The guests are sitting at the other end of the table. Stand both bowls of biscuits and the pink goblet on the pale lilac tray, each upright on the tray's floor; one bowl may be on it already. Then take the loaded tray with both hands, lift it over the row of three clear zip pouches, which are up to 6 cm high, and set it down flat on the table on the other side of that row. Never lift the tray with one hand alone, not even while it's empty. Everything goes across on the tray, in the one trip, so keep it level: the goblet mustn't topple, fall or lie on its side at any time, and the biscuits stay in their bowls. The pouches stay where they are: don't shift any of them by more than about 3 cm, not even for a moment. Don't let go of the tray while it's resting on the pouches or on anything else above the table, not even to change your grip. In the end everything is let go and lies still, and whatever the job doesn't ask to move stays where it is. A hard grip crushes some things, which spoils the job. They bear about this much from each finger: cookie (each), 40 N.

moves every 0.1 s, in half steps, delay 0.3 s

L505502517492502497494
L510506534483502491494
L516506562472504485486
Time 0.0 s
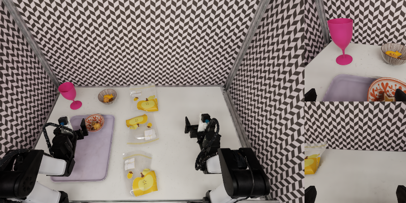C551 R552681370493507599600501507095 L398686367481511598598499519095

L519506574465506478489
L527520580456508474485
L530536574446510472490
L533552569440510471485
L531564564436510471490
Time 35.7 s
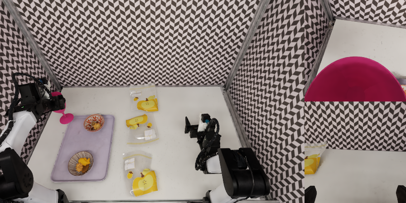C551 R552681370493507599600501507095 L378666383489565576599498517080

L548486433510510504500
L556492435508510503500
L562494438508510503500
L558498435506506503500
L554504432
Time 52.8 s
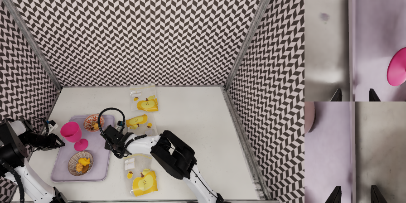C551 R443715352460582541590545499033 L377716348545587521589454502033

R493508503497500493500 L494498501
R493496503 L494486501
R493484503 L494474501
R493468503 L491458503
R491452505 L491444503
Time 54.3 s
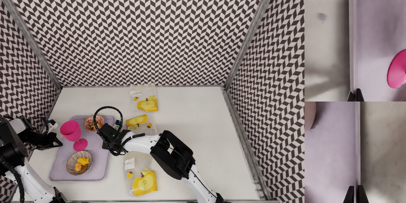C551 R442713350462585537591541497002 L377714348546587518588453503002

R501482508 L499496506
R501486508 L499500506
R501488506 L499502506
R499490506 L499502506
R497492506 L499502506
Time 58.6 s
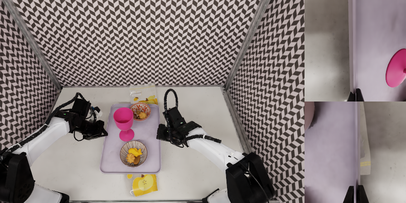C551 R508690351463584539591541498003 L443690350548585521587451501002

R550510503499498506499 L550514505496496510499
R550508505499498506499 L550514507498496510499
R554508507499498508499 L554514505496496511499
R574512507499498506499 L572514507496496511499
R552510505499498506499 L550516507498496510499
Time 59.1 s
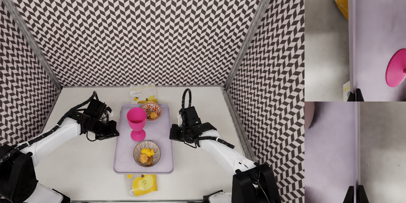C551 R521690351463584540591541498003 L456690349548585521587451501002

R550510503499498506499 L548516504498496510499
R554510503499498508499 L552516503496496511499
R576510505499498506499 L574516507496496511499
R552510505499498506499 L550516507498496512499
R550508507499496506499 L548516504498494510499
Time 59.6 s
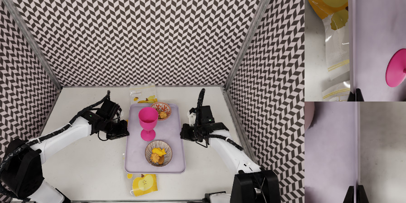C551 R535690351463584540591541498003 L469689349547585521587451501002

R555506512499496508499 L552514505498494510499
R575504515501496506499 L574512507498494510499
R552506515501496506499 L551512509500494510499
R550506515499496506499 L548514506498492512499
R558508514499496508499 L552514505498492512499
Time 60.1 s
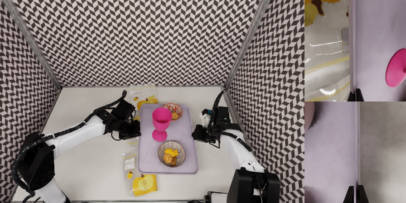C551 R549690350463584540591541496003 L484690349547586520588452500002

R574506517501494508499 L574512509500494510499
R554508516501494508499 L552516507500494510499
R551510513499494508499 L548516504500494512499
R557512512498496510499 L552516503498494512499
R573510515501496508499 L570516508500494512499
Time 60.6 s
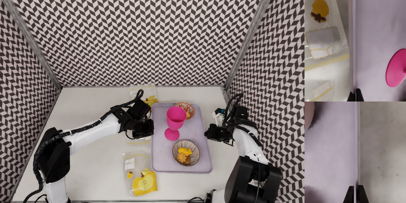C551 R564690351464584540591541496003 L499689350548586520587451500002

R577528511501496508499 L574534505502494511499
R569544510500494510499 L569550502500494512499
R551548511500494510499 L548552502500492512499
R534562512502496511499 L533570506502494513499
R522572514504496511499 L521584508504494511499
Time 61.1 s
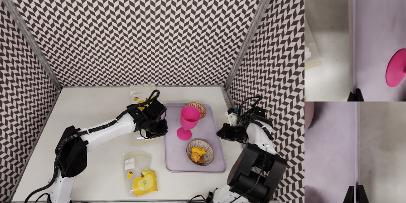C551 R578690351465585540592540496003 L513690351548586519587451500002

R513566517504496511498 L510576512506494511499
R505574515504496511499 L505588509504496511499
R500574510504498511499 L499588508504496513499
R497572508504498511498 L497588508504496513499
R497562508504498511498 L495578507504498513499
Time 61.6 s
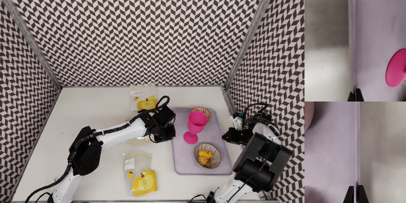C551 R587700351464585538592540497003 L522700350547586519587451502002

R494556509504498511498 L493572507504496511499
R490550508504498511498 L489568506504496513499
R489550506504498513498 L487564504504496513499
R489546506502498513498 L487562504504498513499
R487544504502498513498 L485560503504496513499
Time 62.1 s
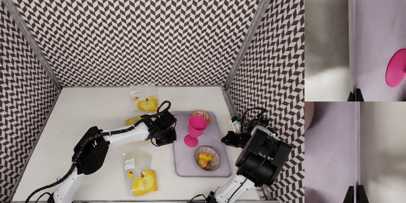C551 R589709352464585538592540497003 L524708350548586519587451502002

R487542504502498513498 L485558503504498513499
R486544502502500513498 L483558503502498514499
R484544501502500514498 L483558503502498514499
R484538501502500513498 L481552503502498514499
R484532501502500514498 L482546501502498514499
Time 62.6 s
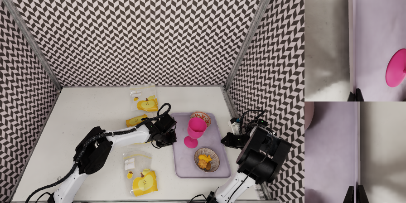C551 R590713352465585538592539498003 L524713350548585520587451502002

R482532499500500514498 L480544500502498514499
R482532499500500514498 L480544500502498514499
R482530499500500514498 L480544499502498514499
R482530499500500514498 L480544499502498514499
R482528497498500514498 L480540499500498514499
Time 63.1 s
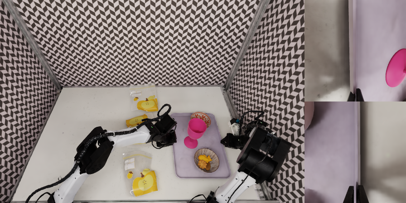C551 R590714352465585539592539498003 L525714351548585520587451502002

R483524493496500511498 L481538495498498514499
R485524491494500509498 L481538495498498514499
R485524491493500507498 L481536495498498512499
R485524491493500507499 L481530495498498512499
R486526489493500507499 L483524495498498512499
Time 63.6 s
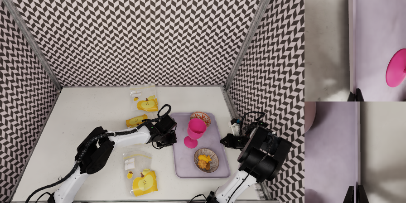C551 R590715353463583542591541499003 L525715351548585522587451501002

R486526489493500507499 L483520495498498510499
R486524489493500507499 L484520497498498510499
R493512495493500507514 L488512498498498510514
R500500500493500507508 L494506499498498510508
R502494498491500507507 L492500501499500508507
R501484496491502507500 L490494498495500503500
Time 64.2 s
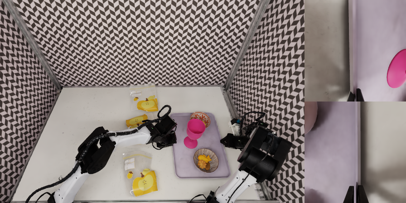C551 R590715353462582542591542499003 L525717351547586522588452501003

R499482492490502508509 L490484498494500501509
R497482485488504510508 L490476498494500499509
R501466482486504510516 L484456497494500499516
R503452480486504512512 L481436495494500499512
R501430480486504512509 L481410495494500499509
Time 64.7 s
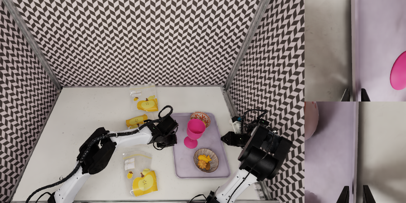C551 R592713356463582544592540503016 L524717351543587524590456501016

R496416477486504512500 L489384496495502493500
R486416473486504512500 L502366502498502487500
R483420471486504512500 L507356507501500482500
R479446470486504512500 L518366513504500476500
R479468470486504512500 L520384514506500475500
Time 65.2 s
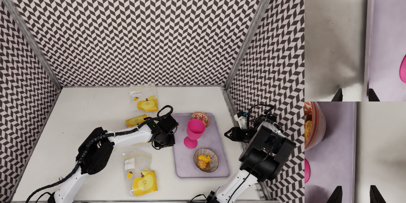C551 R596704358463582544592539503031 L519715349534592520594465502032

R479484472486504512500 L522402514506500475500
R482486477488506512500 L524410516507500473500
R483486479488506510500 L527408517507500471500
R485486479490506508500 L529408519507500471500
R487486483490506508500 L529414517507500473500
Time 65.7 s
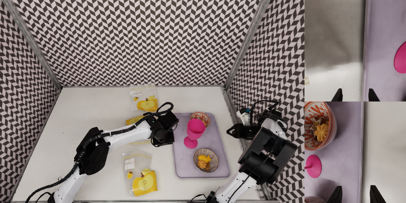C551 R596697357462582542591540503031 L517709348531593518595468503032

R490488488493504507500 L527432511506502477500
R493494491493504505500 L522460504503502484500
R497500495 L513488498499502492500
R498502498 L504508499
L500512498
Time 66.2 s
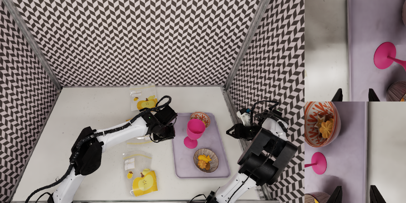C551 R594695355461583540590543500031 L520697351541589522591458502032

L498512500
L496514499
L496512499
L496512499
L496512499
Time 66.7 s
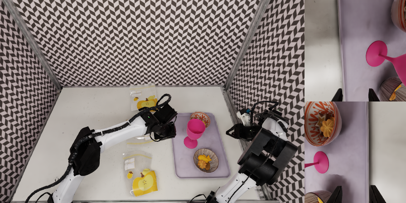C551 R594695354460583539590544498031 L521696351544587521589455501032

L496512499
L496512499
L496512499
L496512497
L498510500
L498508500
L500506500
L500506500
L500506500
L500504500
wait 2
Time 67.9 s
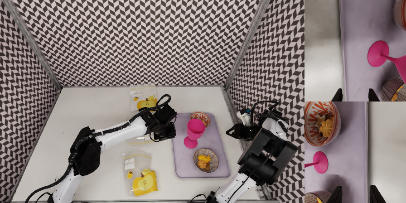C551 R594695354460583539590544498031 L521696350543588521590456501032

hold
hold
hold
hold
hold
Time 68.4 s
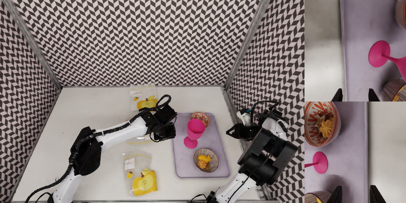C551 R594695354460583539590544498031 L521697350543588521590456501032

hold
hold
hold
hold
hold
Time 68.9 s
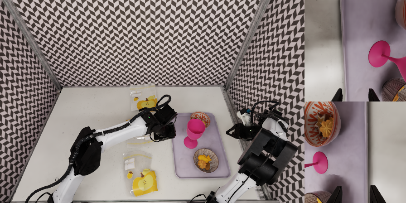C551 R594695354460583539590544498031 L521697350543588521590456501032

done
